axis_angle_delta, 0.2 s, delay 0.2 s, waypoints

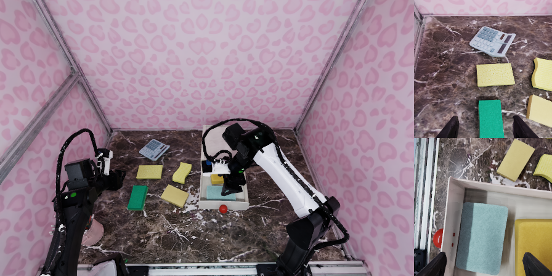R 254 -74 251, -11 41 -90, 99 9 -8, 78. L 321 337 217, 75 -11 -65, -8 -99 7, 54. Camera -78 -12 896, 65 -1 -76, -1 -100 0

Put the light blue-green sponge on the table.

right rotation: -0.77 0.60 -0.21 0.8; gripper: 7.8
left position: 2.0 1.3 2.2; rotation: 0.59 -0.81 -0.04 6.2; gripper: 5.5
